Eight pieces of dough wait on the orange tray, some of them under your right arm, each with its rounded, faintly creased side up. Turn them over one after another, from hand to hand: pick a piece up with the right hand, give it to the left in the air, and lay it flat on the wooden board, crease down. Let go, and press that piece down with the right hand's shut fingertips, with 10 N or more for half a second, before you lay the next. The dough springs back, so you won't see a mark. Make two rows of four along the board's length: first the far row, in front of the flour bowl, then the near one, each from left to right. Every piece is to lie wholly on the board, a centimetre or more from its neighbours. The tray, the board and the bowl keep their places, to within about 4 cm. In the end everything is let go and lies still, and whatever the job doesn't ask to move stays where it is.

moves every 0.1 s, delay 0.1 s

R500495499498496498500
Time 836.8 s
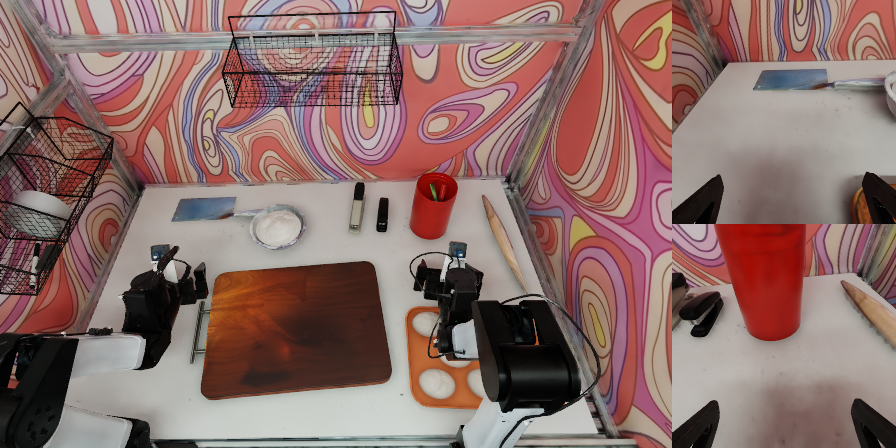C551 R558697375510536593599504488098 L403690372487536592599507511099

R499490498495492496500
R496484494492485493500
R495478492491481492500
R492481490489477490474
R489489486486474490474
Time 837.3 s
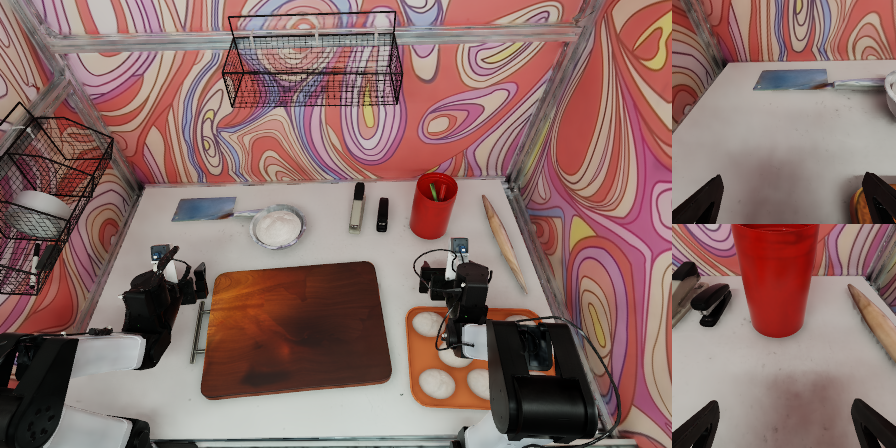C551 R559692373502542591600497499092 L403690372487536592599507511099

R486498482484473490487
R485501479483473490500
R484501477484472490500
R485499477484472490500
R486499476485472490500
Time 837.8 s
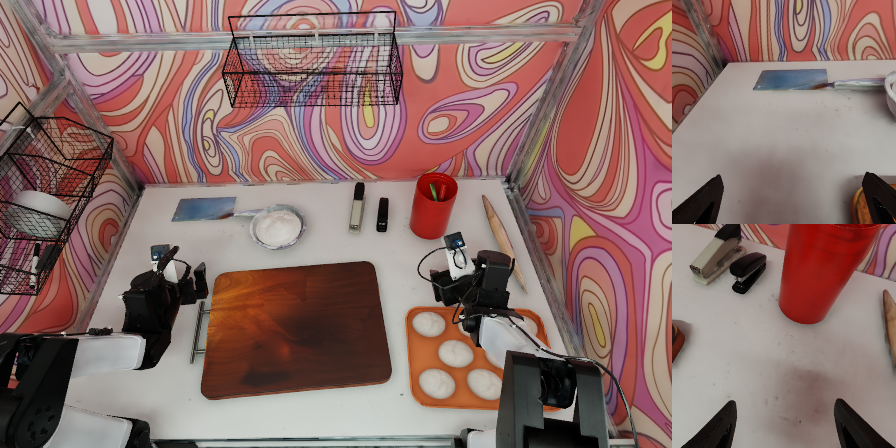C551 R557690368484557580595486528073 L403690372487536592599507511099

R486499475485472490500
R486501472485472490500
R487500471485473491500
R487501471485473491500
R488503471485473492500
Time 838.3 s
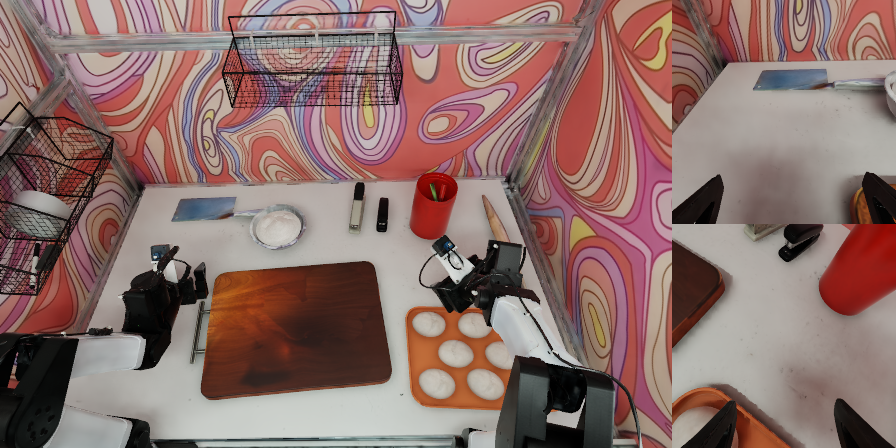C551 R555689361472572563579480558073 L403690372487536592599507511099

R488506471484473492500
R488509469483474492500
R489509469483474492500
R490509469483474491500
R491510470483474491500
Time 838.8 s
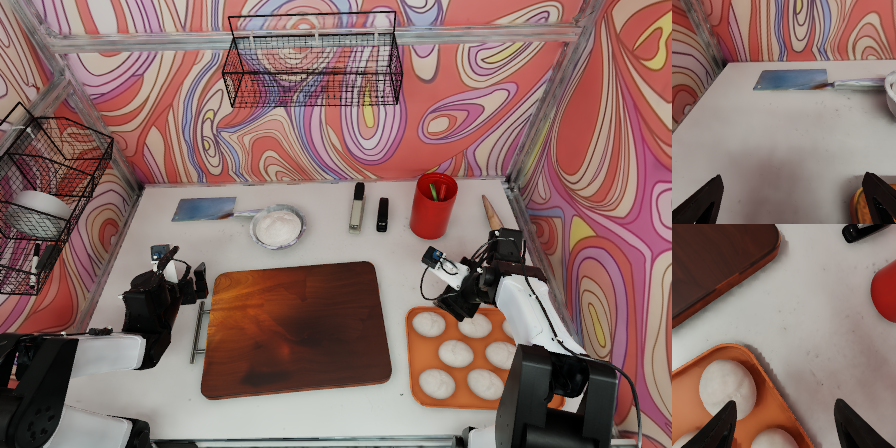C551 R553690353467585542556482581073 L403690372487536592599507511099

R491511470482474490500
R493508475486481493500
R495507477487483494500
R496507479488484494500
R496507481488485494500
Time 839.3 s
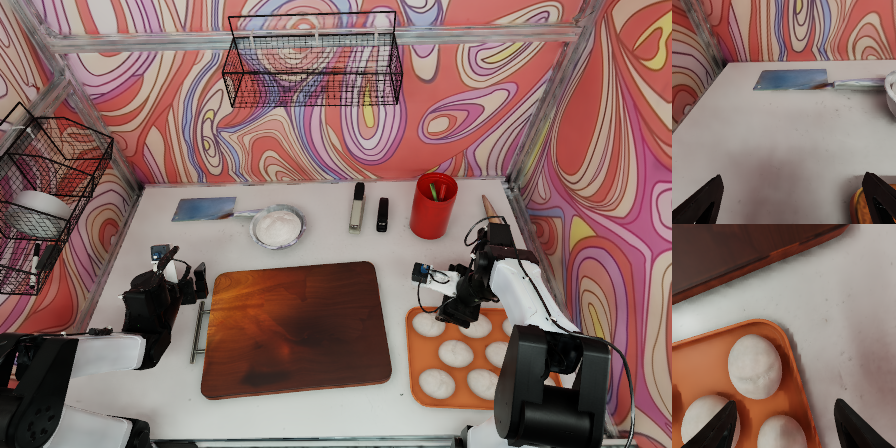C551 R552694347469593522532489594073 L403690372487536592599507511099

R496505484490488496500
R497504485491490497500
R498505487491491497500
R497506488491491497500
R497507488491491497500
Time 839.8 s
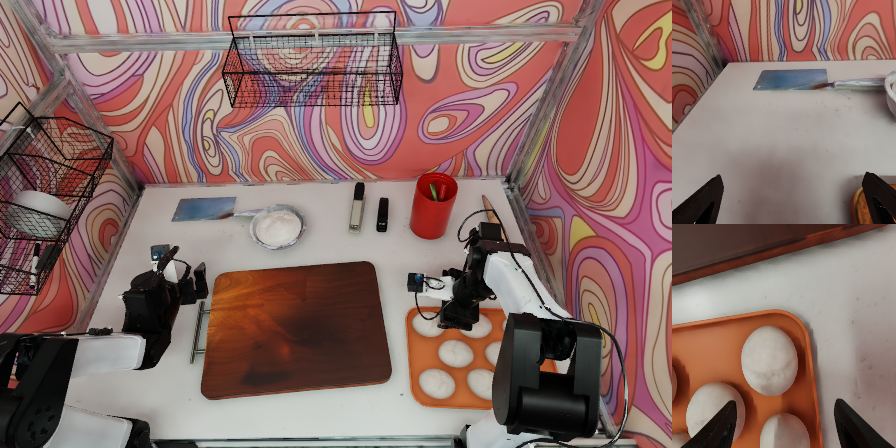C551 R551697345473596511519494598073 L403690372487536592599507511099

R497504489492493498500
R497501490493495499500
R497498491494497500500
R497498492495498500500
R497498492495498501500
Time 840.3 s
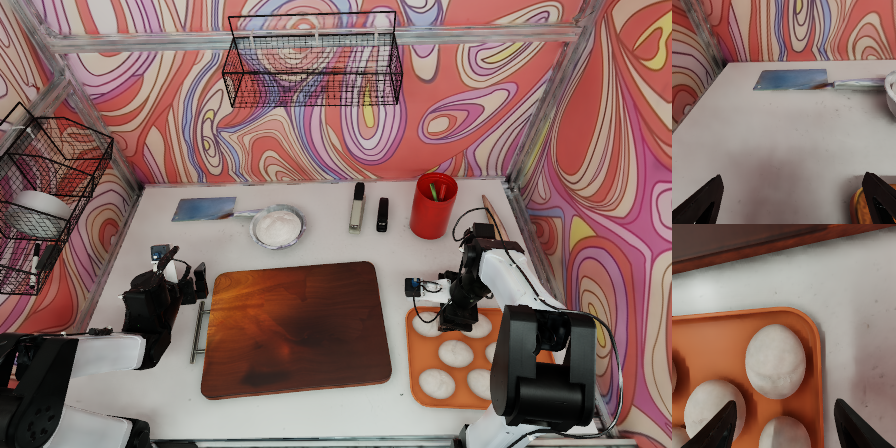C551 R551699344475597507513496599073 L403690372487536592599507511099

R497498492495498501500
R497498492495499501500
R497499493496499501500
R498500495
R499500498
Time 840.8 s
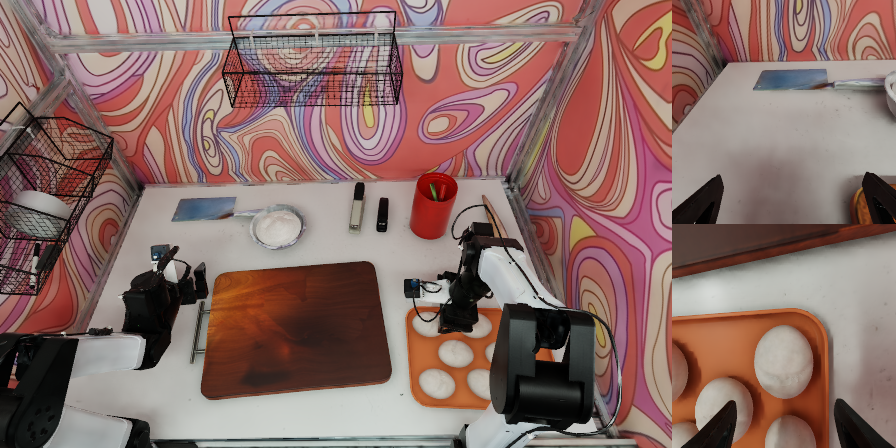C551 R551698342475597503511500599073 L403690372487536592599507511099

hold
hold
hold
hold
R494513500501501500500
R487527499501502500500
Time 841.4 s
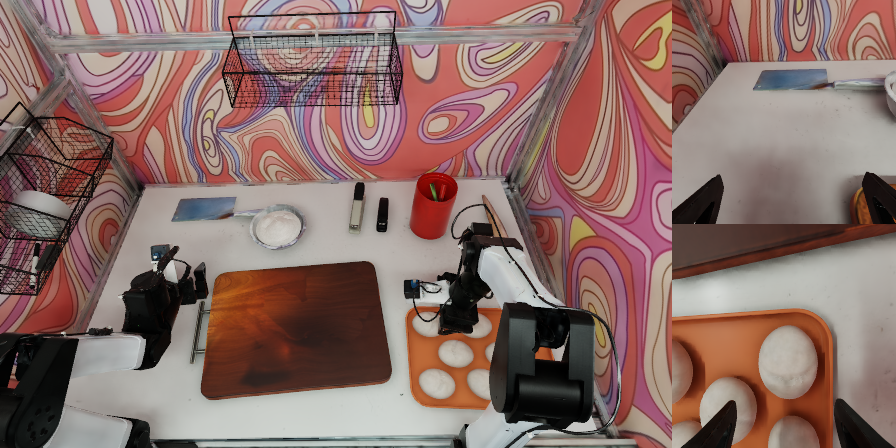C551 R551698342475597502511501599073 L403690372487536592599507511099

R486529499
R489532500500504500500
R493530506502505500500
R495526506503505500500
R496521505502504500500
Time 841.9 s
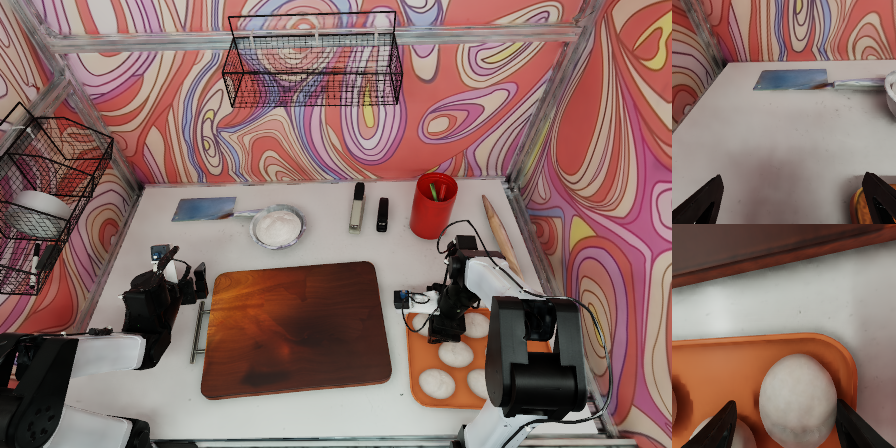C551 R546708341475597500511502599073 L403690372487536592599507511099

R498513503502503500500
R499508503502503500500
R500506500
R499505499
R499505498500502500490
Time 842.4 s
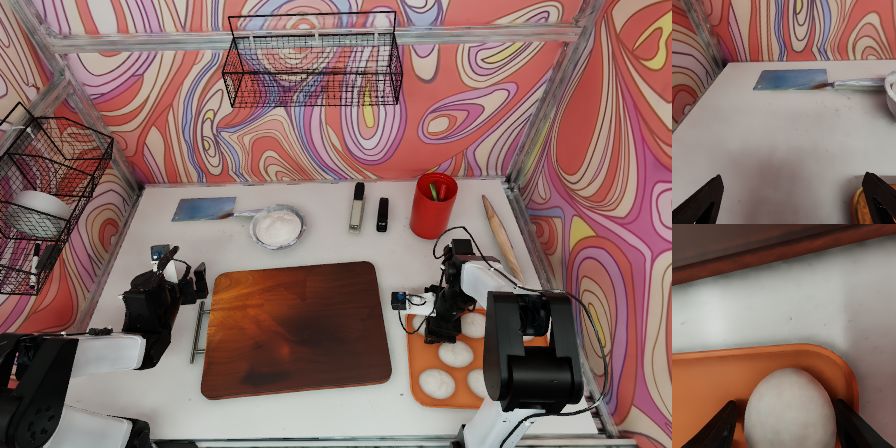C551 R545711342475597503513501599073 L403690372487536592599507511099

R499505498500501500490
R499505497500501500460
R500505496499501500460
R500497497499502501460 L506496498501504499500
R499489497498502502460 L513493495502508497500
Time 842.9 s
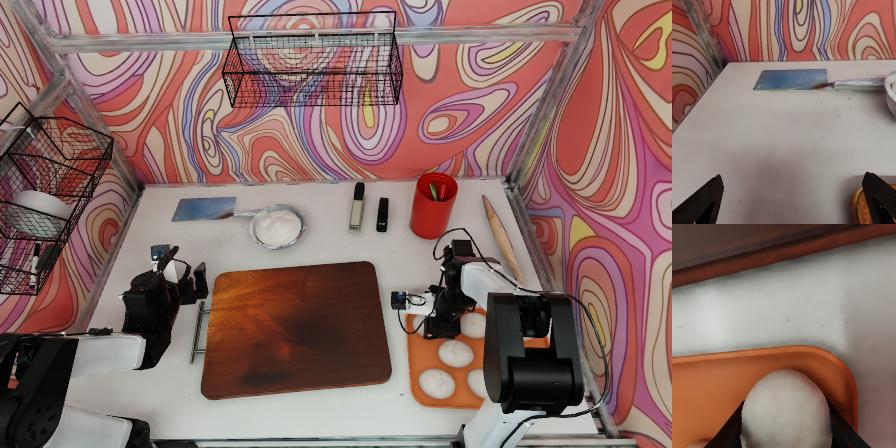C551 R545711342474597504514500599053 L403690372487536592599507511099

R495478497494507506460 L523488492503514495500
R490467498492511510490 L531482490504518493500
R483457501490515514490 L536480489505521492500
R478454503489518517490 L540482487505523491500
R474455500487519519490 L542485485504524491500
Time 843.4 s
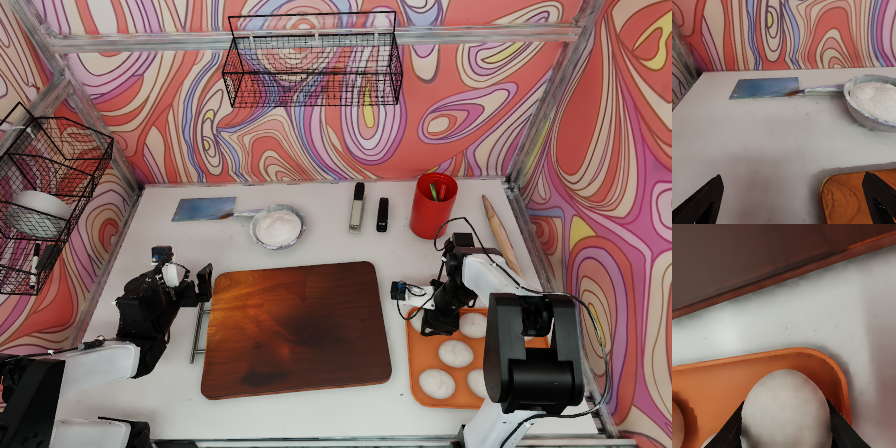C551 R543705343469595500524508597053 L410686369504533594600500495099

R471457498486520521490 L543485485504524491500
R469459498485519522490 L543483485504524490500
R468460498485519522490 L543482485505524490500
R466461500485518523490 L542481484505524490500
R465461501485518523490 L542479484506524490500
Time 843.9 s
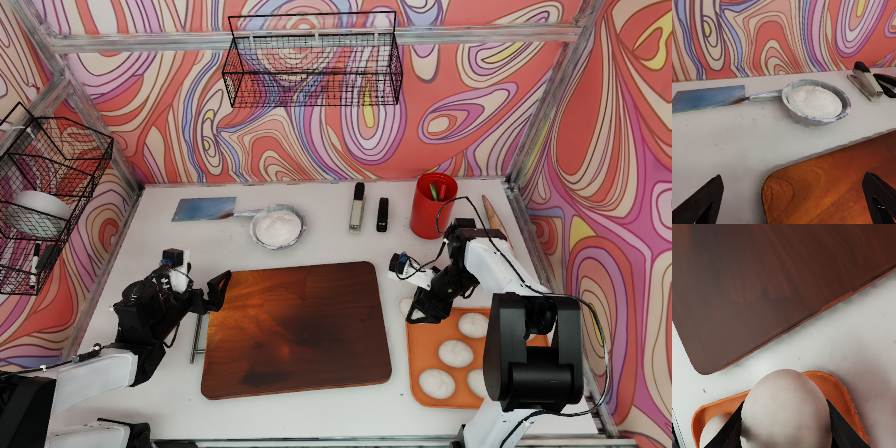C551 R534693343450586496541528587053 L425682365533528590594490468099

R465461502485517524490 L542476484507524489500
R465460503485517524490 L542474484508524489500
R466460504485516524490 L542475484508524489500
R465459505486516525490 L541476484508524489500
R466459506486515525490 L540473484508524489500
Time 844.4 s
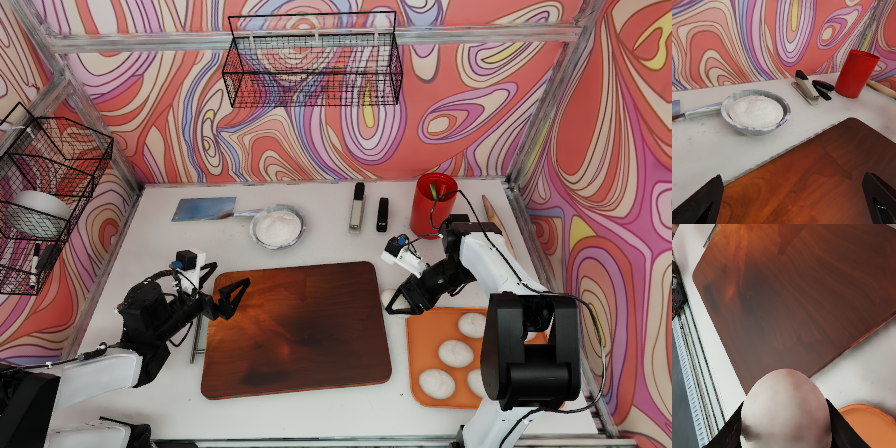C551 R523684342431572493548553570053 L439678360559519578580482443099

R466458507486515525490 L540469485509524488500
R466458508487515525490 L540464486510524488500
R467458509488515525490 L539462487511524488500
R468457507488514525490 L538461486511524488500
R469453507489514525490 L536461485510524488500
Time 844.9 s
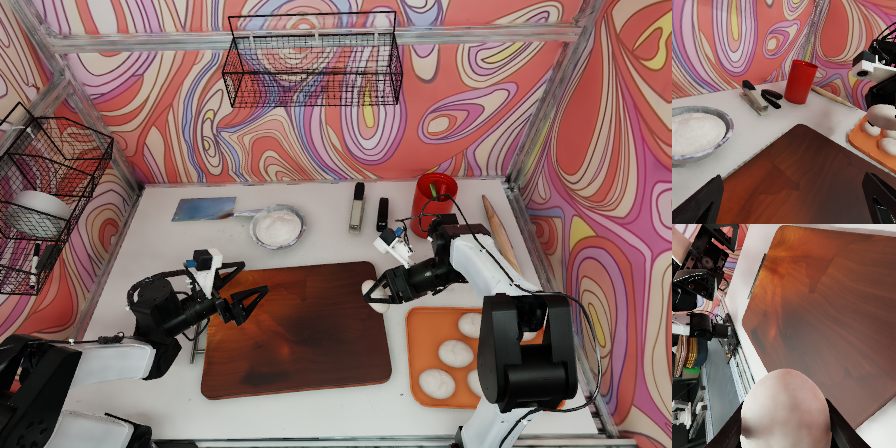C551 R511677343415553494545577546053 L454673355580508559559476423099

R469450509490513526490 L535460484510524488500
R469450509490512526490 L534459484510524488500
R470449511490512526490 L533457484509524489500
R470448512491511526490 L532456483509524489500
R471444514492510526490 L527457484508522490500
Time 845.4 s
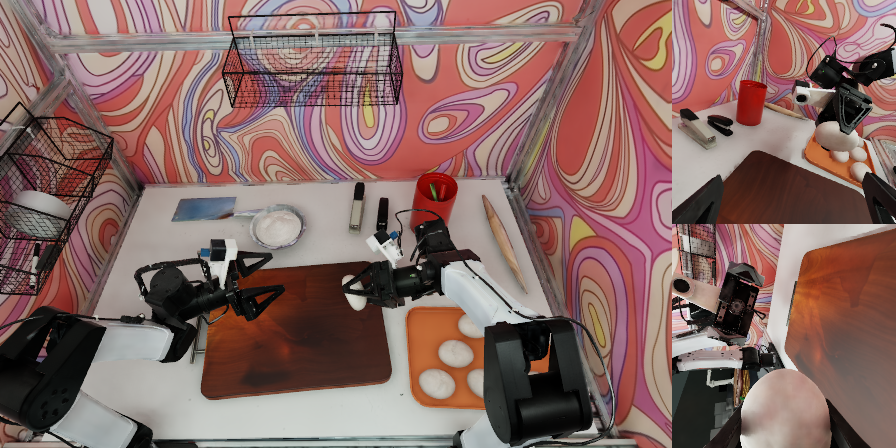C551 R500670342405532502532593518053 L467662351594493534532477408099

R472440515493509525490 L523460485506520491500
R473437515494509525490 L516467488505515493500
R475436512496509523490 L511473491504511495500
R481440511500508520490 L507481493503508497500
R486445511501509517490 L505488496502505498500
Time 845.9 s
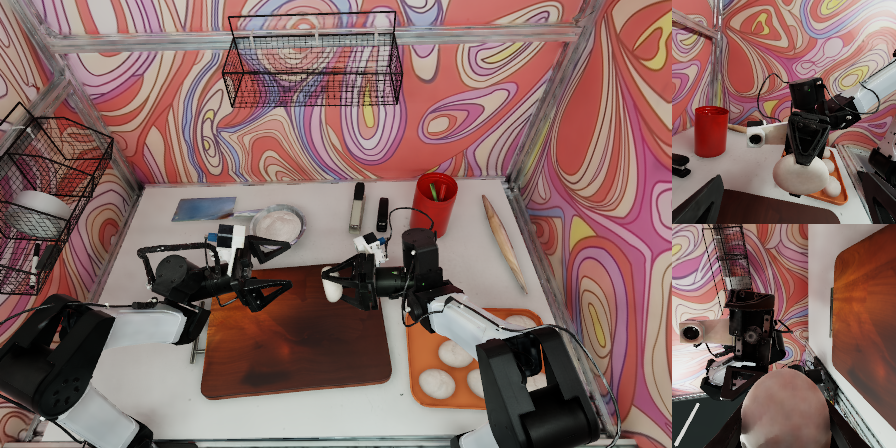C551 R489662344401512508512599492053 L474650347598483514511481402099

R490452511502508515490 L504492498501503498500
R492460509501508513490 L503493499
R493465508502507511490 L503493500
R495470508503507510490 L502493500
R496471508503507509490 L502494500
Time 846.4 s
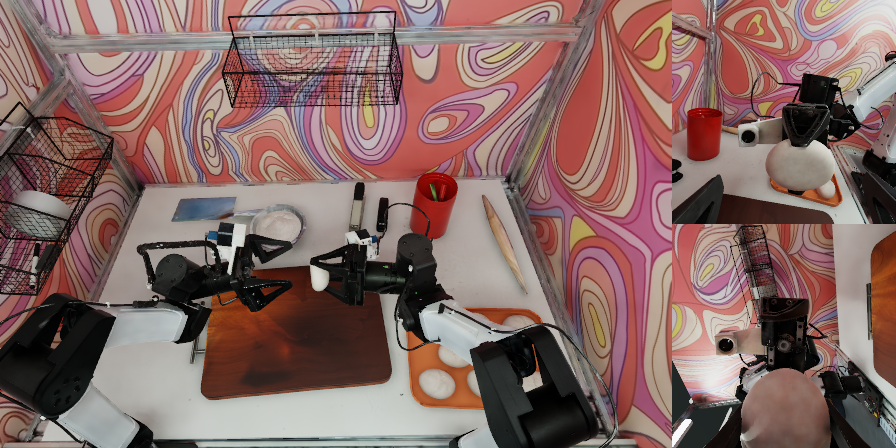C551 R484653344401501513499598482053 L475649346598482512508480402099

R496472508503507509490 L502495500
R496472507502507509490 L502497500
R498473507504506508490 L501498500
R500476507506505507490
R502478507508504506490
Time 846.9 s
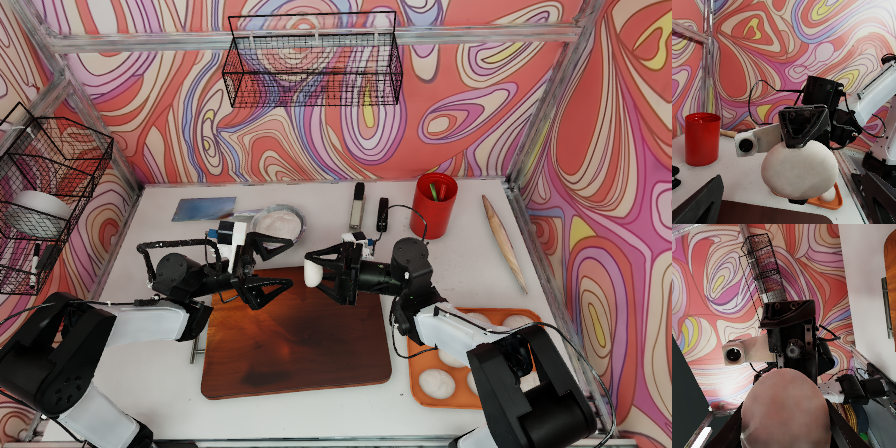C551 R481651345402497518492596473053 L475648346598481511507482402099

R502479506509504505490
R502479504510503504490
R502479504510503504490
R502480503510503503490
R502483502508502503490
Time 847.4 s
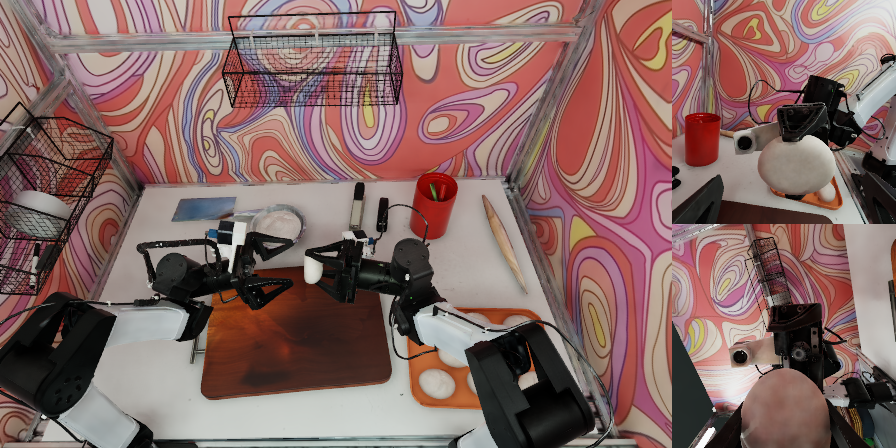C551 R481649346402494520490596475053 L475648346598481511507482402099

R501486502506501502490
R501488501505501501490
R501491501504501501490
R501493500
R501495499
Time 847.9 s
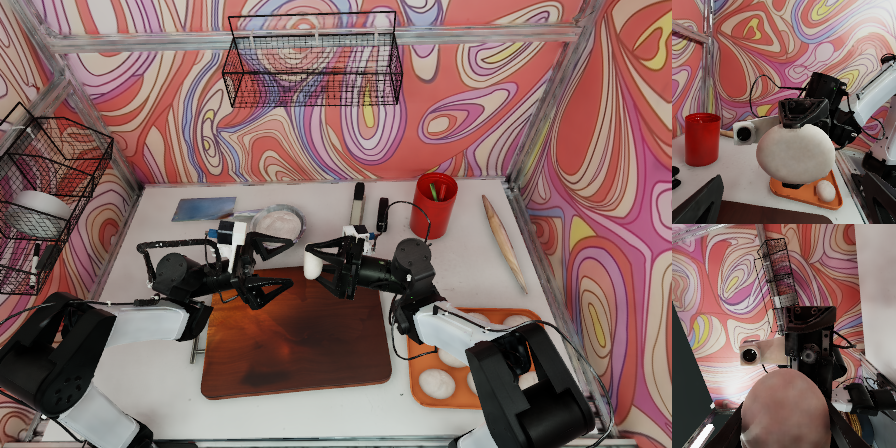C551 R482646347403491521487597480053 L475648346598481511507482402099

R500496499
R500497500
hold
hold
hold
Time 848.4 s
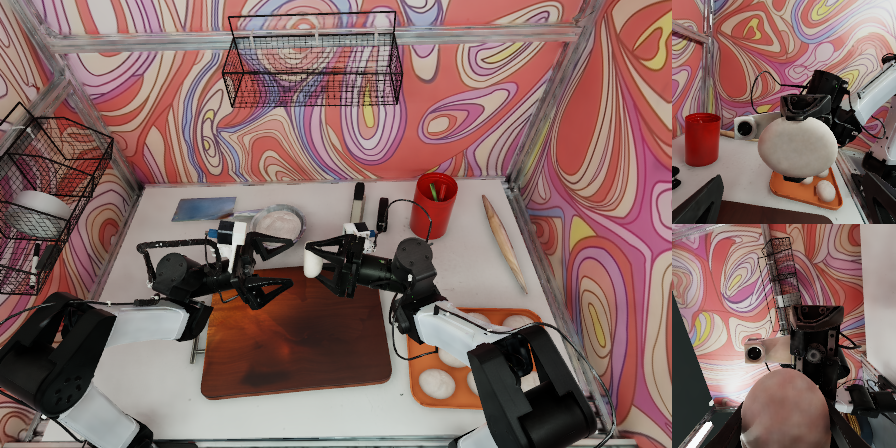C551 R482645347403490521487597482053 L475648346598481511507482402099

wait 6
L510498499
L520495498
L529492498
L532493501
L525496505500496501500
L518500508499496501500
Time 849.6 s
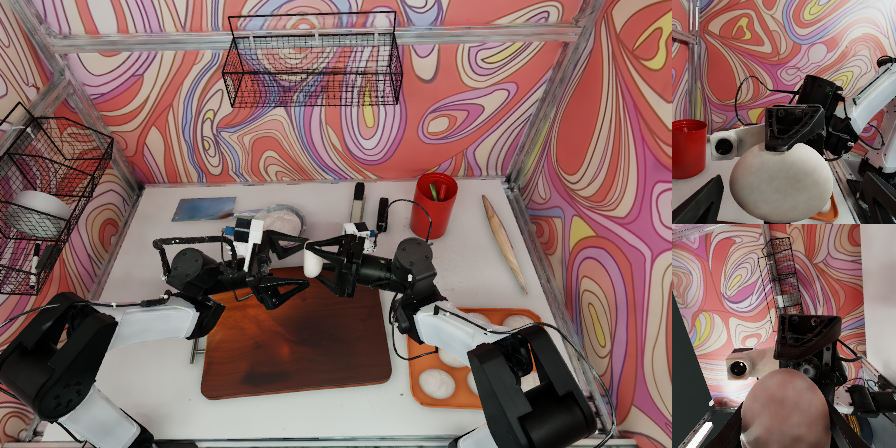C551 R482645347403490521487597482053 L485644344598480507503482402099

L509505509499496502500
L504506508499496501500
L502505505500497501460
L501503503500497500460
L501503502500498500460
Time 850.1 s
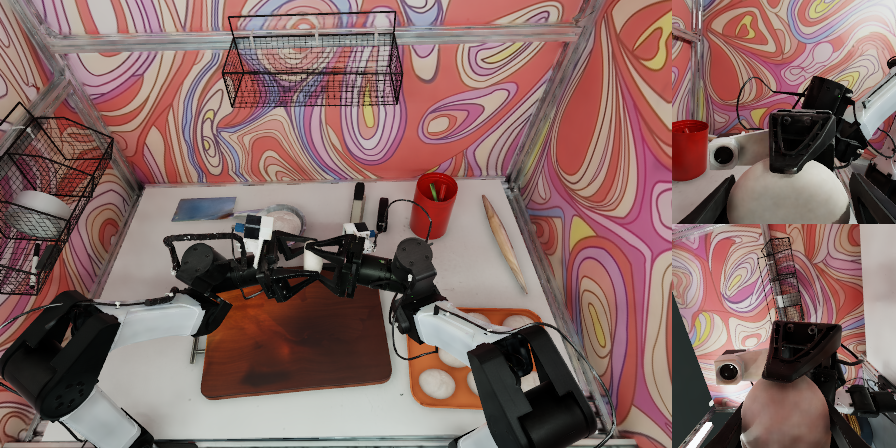C551 R482645346403491521487597482053 L488644345598481509506481402074

L501503500501499500460
L500503500501499500460
L500503500501499500460
R508502499500500498532 L498504500501499503490
R515503497500501496532 L496505500501498506490
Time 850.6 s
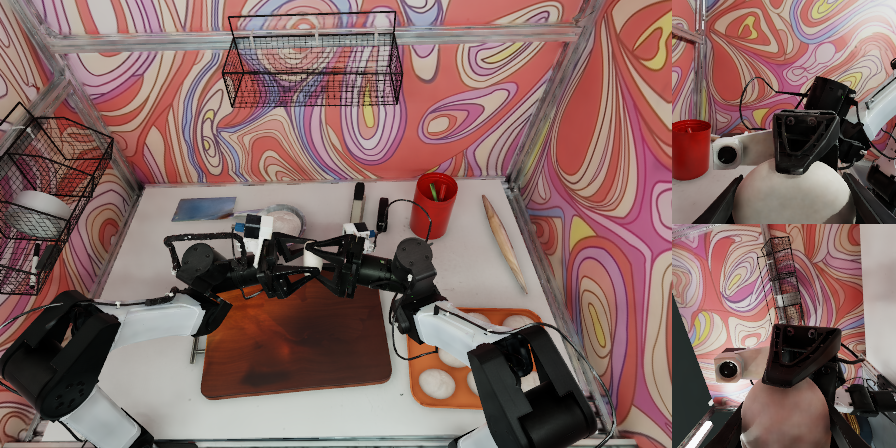C551 R482645346403491521487597482055 L488644346598482510507481402068

R521506494502501488527 L492509501502497514490
R524510491503501481500 L487507500502496518490
R526512491504501476500 L477512502502496523490
R525516491504500474500 L470519506501495525490
R523529490499499472500 L465525508501496526490
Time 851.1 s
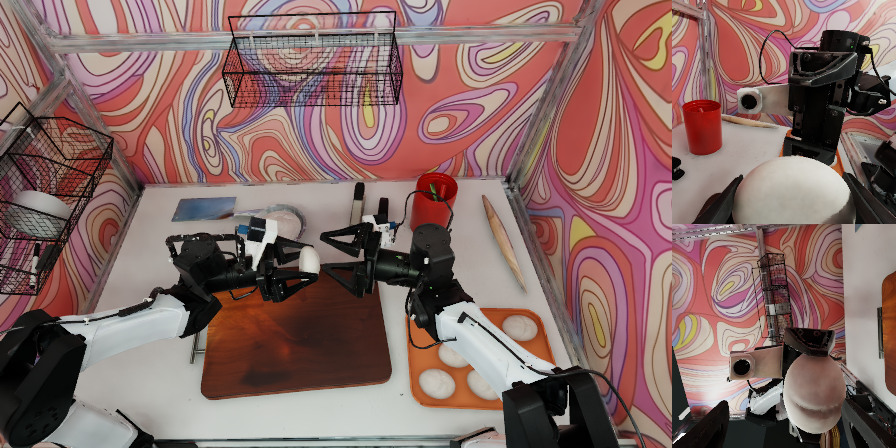C551 R491640347404505528503600494084 L483650347599503516516485402068

R523541488495498471500 L463528504500498526490
R522545488493498470460 L462529502499500525490
R522543488494498471460 L461527500499501525490
R520543489495497471460 L461526498499501524490
R518545491494497471460 L461524498499501524490
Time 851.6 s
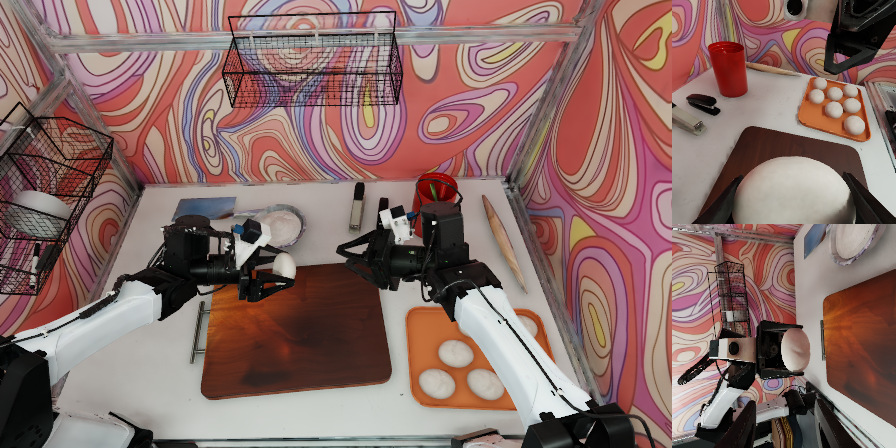C551 R499647347411533531533594496040 L471662351592533520525489404068

R512549494493497471465 L461526498499502524490
R509549496492497472488 L462527499498502524490
R503547497493496472500 L463531500496502524490
R500544498493496472500 L463534499495502524490
R498541498494496472500 L463533500495503524490
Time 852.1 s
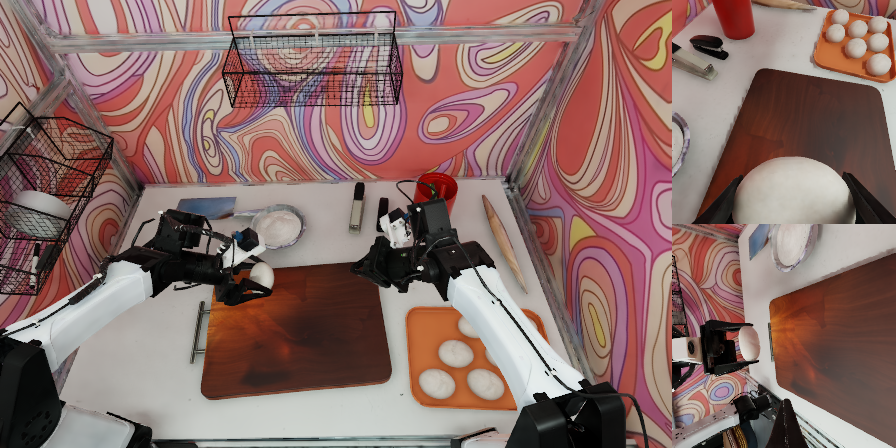C551 R502660348429564529566575497000 L456676352575564518526496404068

R497540499494496472500 L464531501496503524490
R497539499494496472500 L466531502496503524490
R497539499493495473500 L468531501496503523490
R500531497493497480500 L476520500497502516490
R501529496493497481500 L480518500497502514490
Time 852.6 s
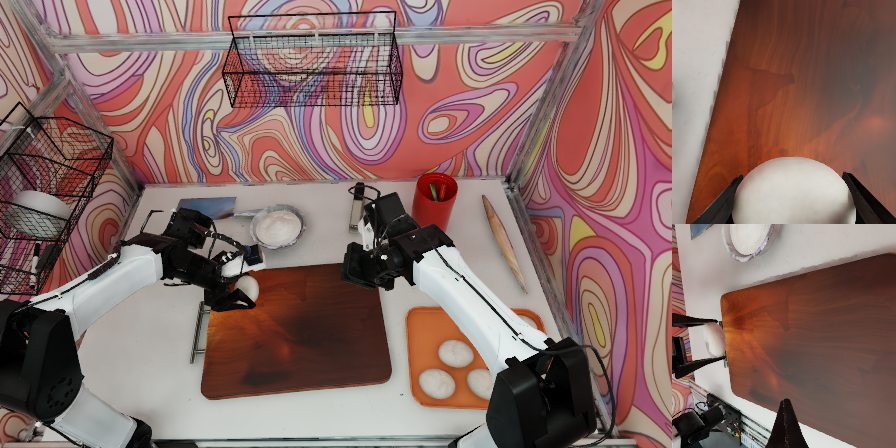C551 R498669350448581526585553501000 L446689353554583511522498403068

R501526495494497483500 L484514501498501513490
R498525495494496484500 L486515502497501512490
R499524493493496486500 L489512501497500509490
R501522492493497488500 L492509500498500506490
R501520492493497490500 L496505499498500504490
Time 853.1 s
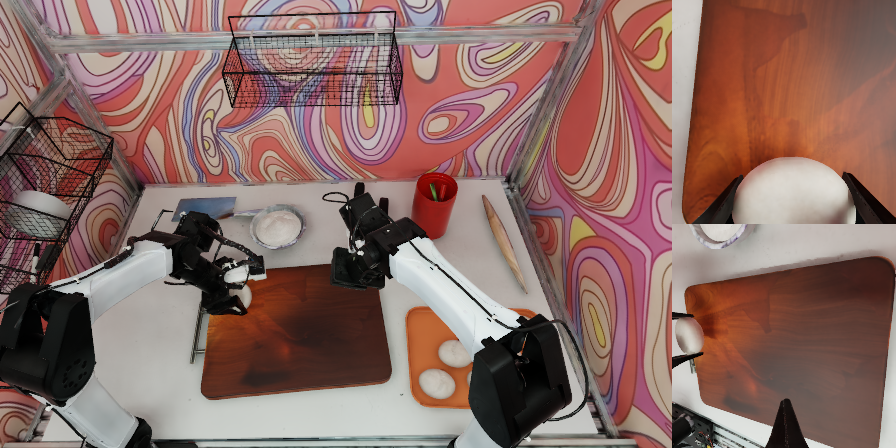C551 R497674351462589524592538504000 L440698354539592508520500402068

R501518492493497491500 L498504499498500503490
R500518492493498492500 L499505498
R500518492493498492500 L499505499498500501490
R499518491493498493500 L500504499
R499518492493498493500 L500505498498499501490
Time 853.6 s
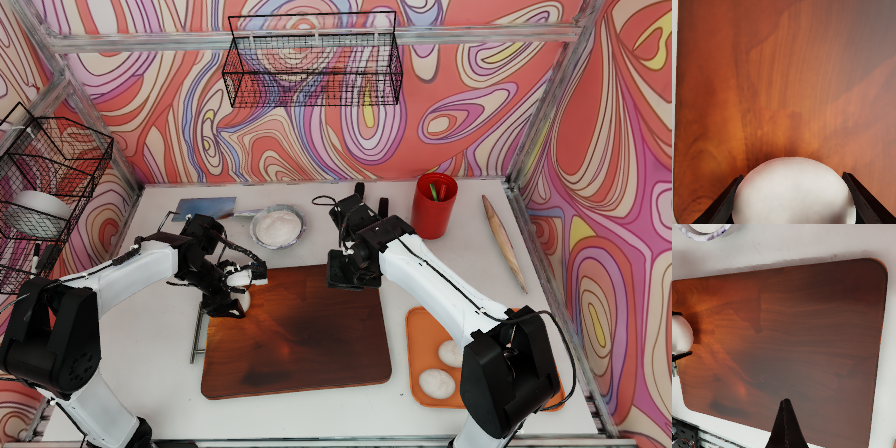C551 R496676351470592524595530506000 L438702354533594506518500402068

R500516492493498494500 L501503498
R501515491493498495500 L501501497
R501513491494499497500 L500499497498498498490
R501513491493499497500 L500498497498498498490
R501513491493499498500 L501498496498498498490
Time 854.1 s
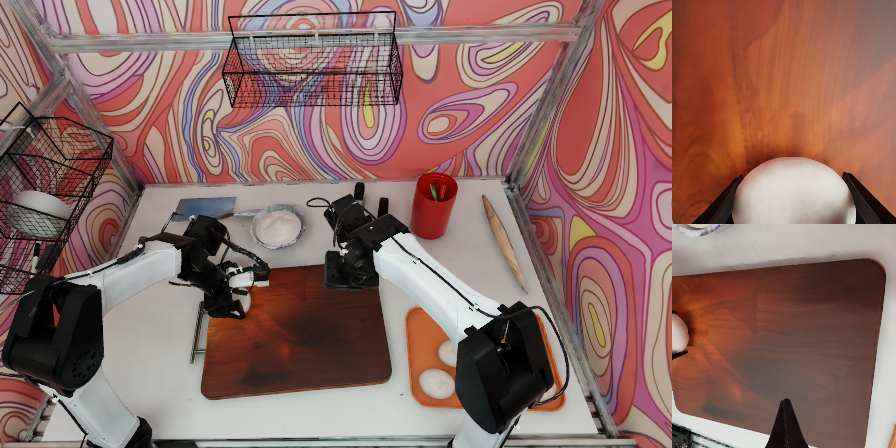C551 R496677351472593523596527506000 L438703354531595506517501401068

R501512491494499498500 L501498496498498498490
R500508493496499499500 L501498496498498498490
R500504495 L500498496498499498490
R500503497 L501499496498499498490
R500503498 L501498496498499498490
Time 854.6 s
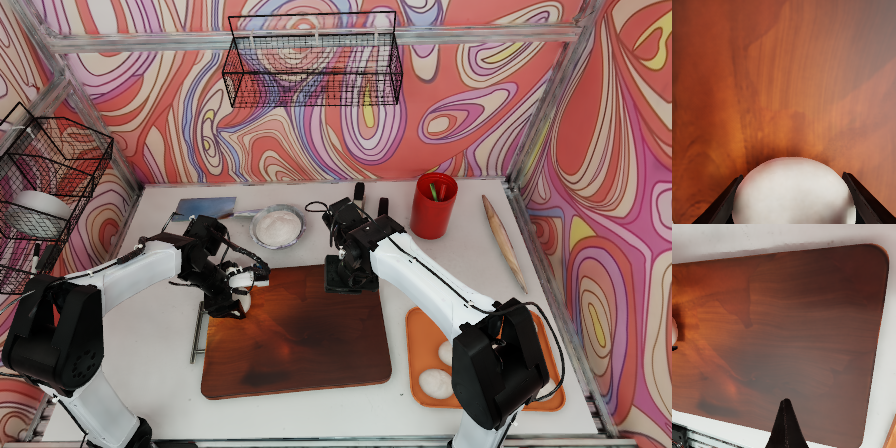C551 R496679349475595519597525506000 L439703354531595506517501402068

R500503499 L502498497
R500503499 L501498499
R500503499 L501498499
R500502499
hold
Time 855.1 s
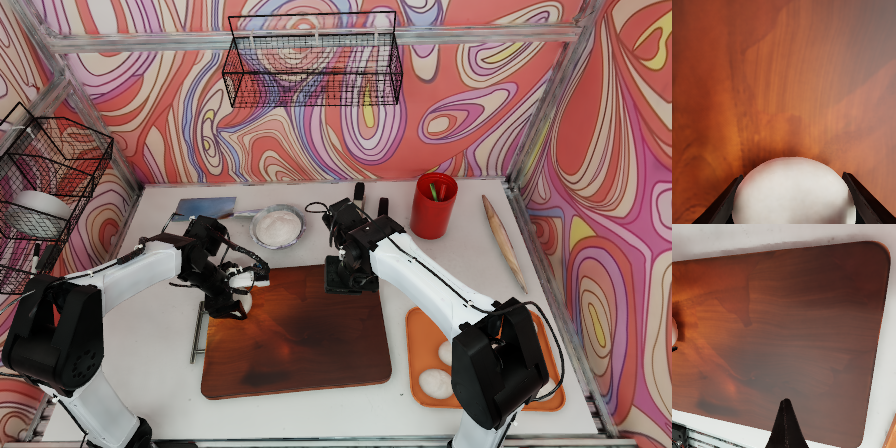C551 R496680349475595518597525506000 L439703354533594505518499402068

hold
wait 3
L500503501
L499508501
L499508501
L500506502
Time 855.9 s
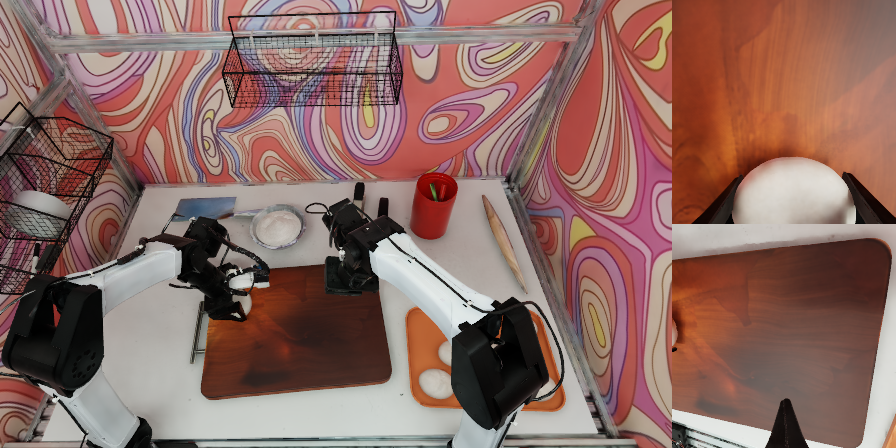C551 R496680349475595518597525506000 L439703352533594504518498402068

L501502504502500500532
L500500505502500500532
L499490504502500500527
L497479503
R492502501 L497467499502499497500
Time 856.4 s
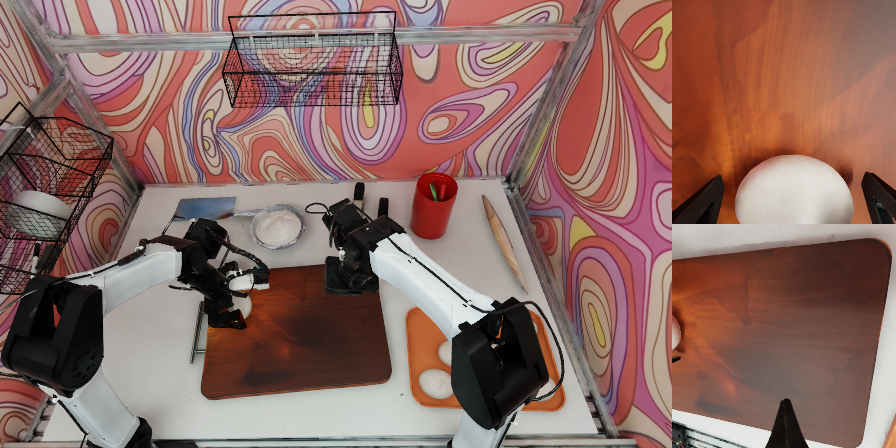C551 R496680349475595518597525506000 L439703352533594504518498402098

R483503501 L495459494502498496500
R471505502 L494459483502494490500
R463502506 L494463475502491486500
R470495510503502502500 L496477478501492487500
R469492511504503502500 L498482474500491485500
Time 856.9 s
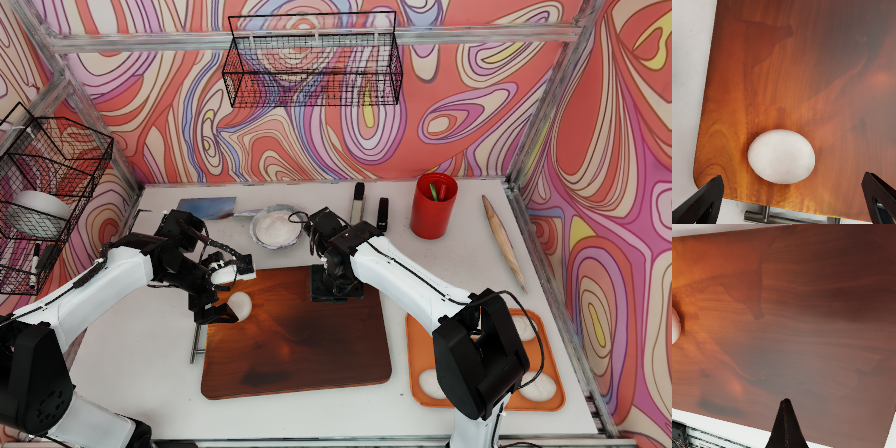C551 R488685347475596513597524509000 L437687348542590513524503403098

R467492511504504502500 L499484473500489483500
R459494510504504501500 L499479470501487480500
R456497508503503501500 L500472472504486478500
R458498508502504500500 L502471475505486476500
R461497508502505500500 L502473474504486476500
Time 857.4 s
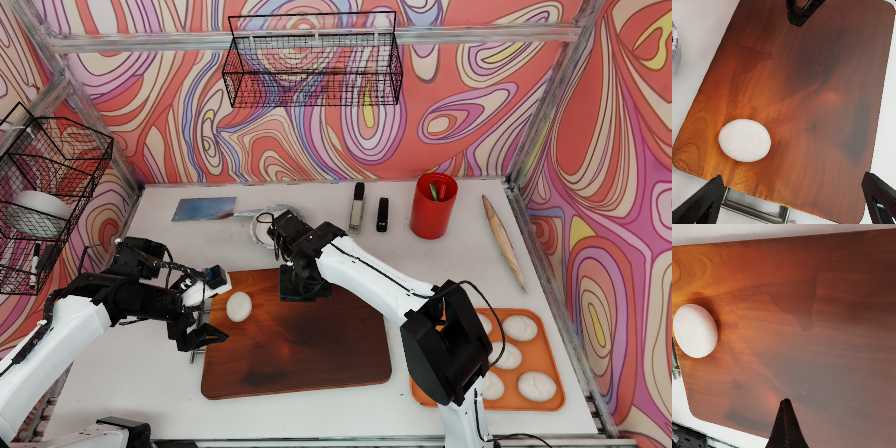C551 R472685348473595515596525510000 L436678333558578524538500408098

R462497508502505499500 L502473474503487476500
R463499506502504499500 L502471475503487476500
R463501505501504499500 L501473479502488478500
R465503504501504498500 L501478483501490482500
R478501504501504498500 L501486492499494487500
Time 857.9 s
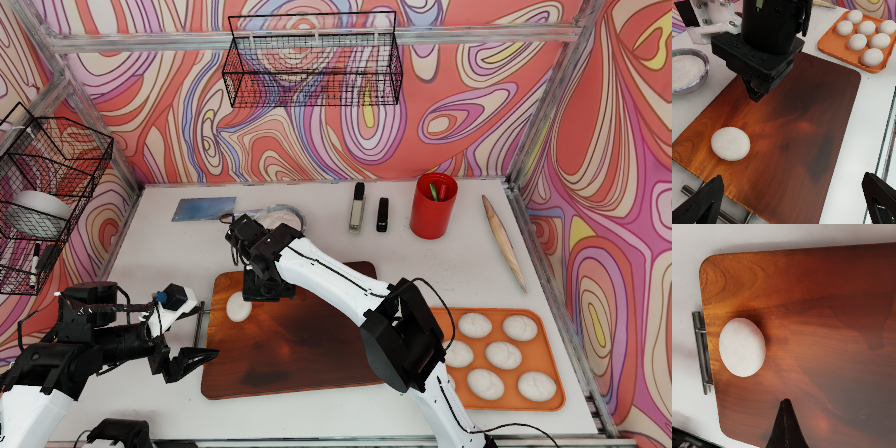C551 R454687349472595516596526510000 L436666321572555542553496415098

R483502504501504498500 L501496499496497493500
R487502504500504498500 L501502503496498497500
R484501506501504498500 L500503504497499499500
R486503504501503498500 L500503505
R492505501501503498500 L499503505
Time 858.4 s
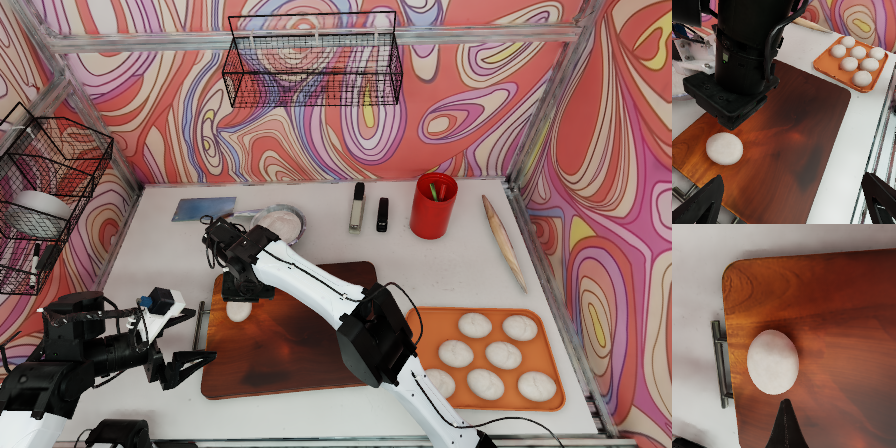C551 R444689351472595516596527509000 L436663319575549544555490417098

R496505501501503498500 L500502504
R497503504501503498500 L500501504
R496504505501503498500 L500500503
R496505505501502498500 L499500503
R497505503501502498500 L499500502
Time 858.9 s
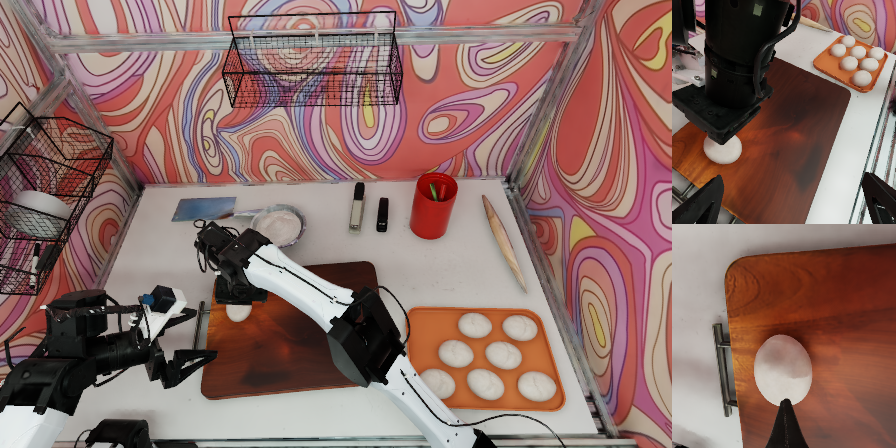C551 R440693351473595516596526508000 L436664319575550544555489418098

R497502503
R498499503502502499500
R500497503502502499500
R501496503502502499500
R502496503502502499500
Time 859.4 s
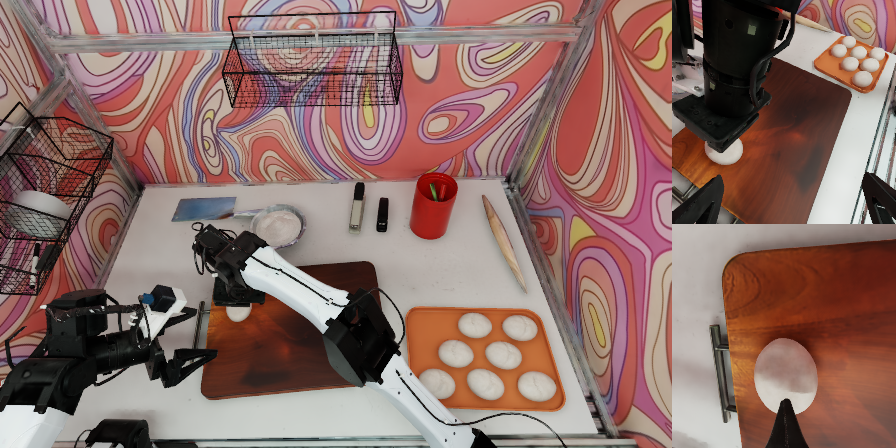C551 R439694351474595515596525508000 L436663320575550544556489418098

R501496503502502499500
R501497503
R501498502
hold
R501502499
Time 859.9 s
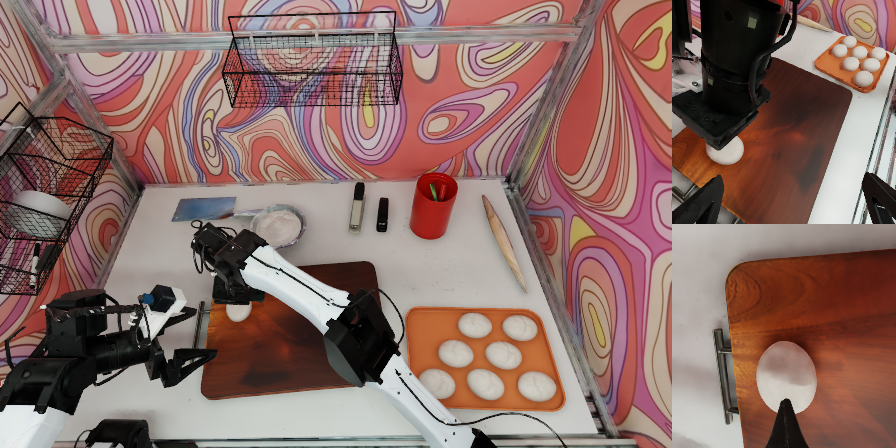C551 R439693351474595518597525507000 L436663320575550544556489418098

hold
R500502499
R500502499
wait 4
R497507500
R494512501
R494516501
R495514502
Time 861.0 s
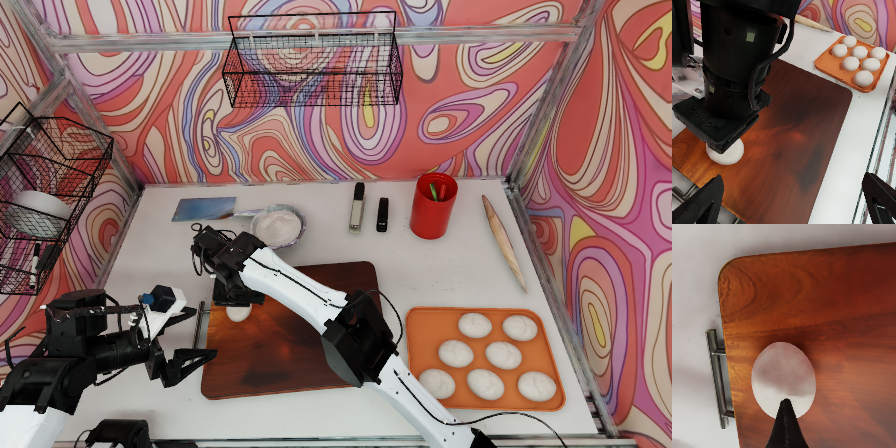C551 R439696351477596516597523506000 L436663320575550544556490418098

R495505503502500503500
R495505504502500503500
R495507504502500503500
R495510504
R495510504
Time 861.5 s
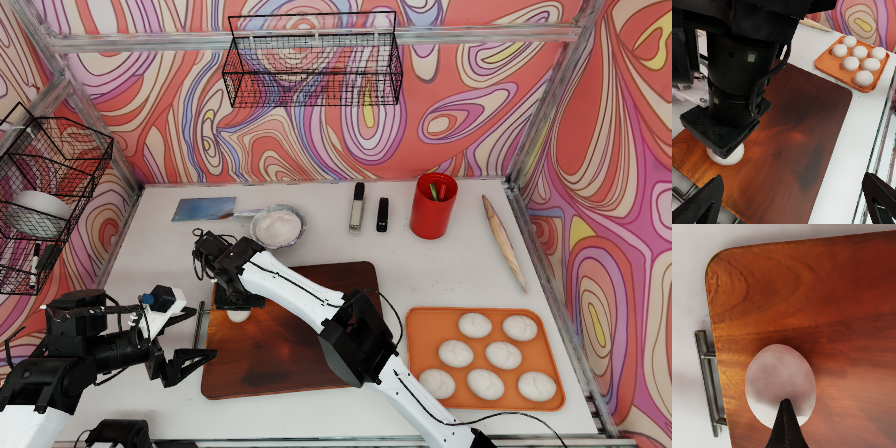C551 R439699351477596516597523506000 L436663320575550544556490418098

R495512504
R495515504
R495518504
R495518504
R495518504
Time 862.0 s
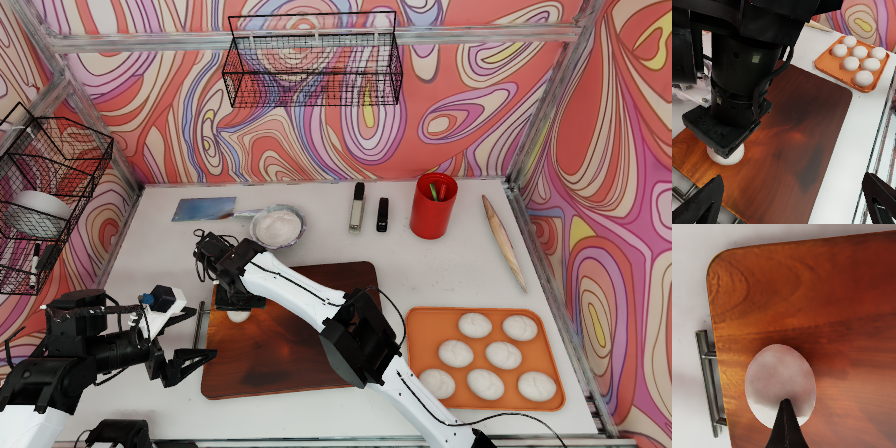C551 R439699351475595517597524507000 L436663320575550544556490418098

R495518504
R495518504
R495518504
R495518504
R495518504
R495518504
R495517504
R495518504
R495518504
R495518504
R495518504
R495518504
R495518504
R495501504
R495486504
R505479500500498500500
